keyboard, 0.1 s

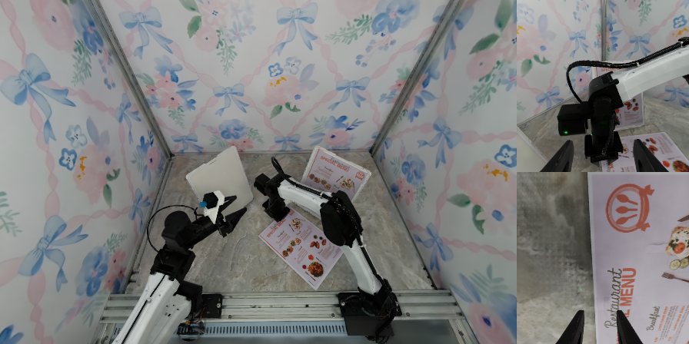R 61 853 442, 2 100 -3, 71 -3 -70, 28. L -73 574 342, 79 0 61, 61 -1 -79, 52. Camera 885, -1 77 64, 100 2 0

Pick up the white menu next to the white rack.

R> f2 x1 L> x1
